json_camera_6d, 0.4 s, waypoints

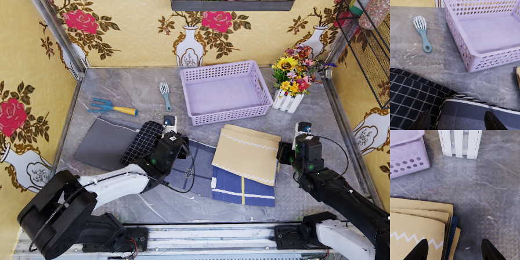R 337 56 850, 8 -35 93, 99 15 -3, 59. L -64 24 845, 18 -46 87, 98 6 -17, 58. Camera 839, -1 -51 -86
{"right": {"position": [0.337, 0.056, 0.850], "rotation": [0.129, -0.925, -0.357, 0.989, 0.148, -0.027], "gripper": 0.059}, "left": {"position": [-0.064, 0.024, 0.845], "rotation": [-0.026, -0.889, -0.458, 0.984, 0.057, -0.168], "gripper": 0.058}}

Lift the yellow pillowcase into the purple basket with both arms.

{"right": {"position": [0.334, 0.055, 0.838], "rotation": [0.171, -0.925, -0.341, 0.979, 0.197, -0.043], "gripper": 0.049}, "left": {"position": [-0.014, 0.026, 0.851], "rotation": [0.031, -0.934, -0.355, 0.981, 0.097, -0.169], "gripper": 0.049}}
